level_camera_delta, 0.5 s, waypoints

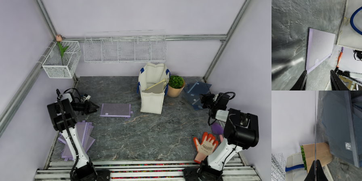R 467 779 592, -18 37 91, 6 93 -36, 4. L -280 851 519, 82 54 20, 52 -84 12, 41. Camera 900, 0 78 63, 100 0 0

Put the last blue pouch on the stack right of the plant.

R499523511500500500496 L500500499500500500501
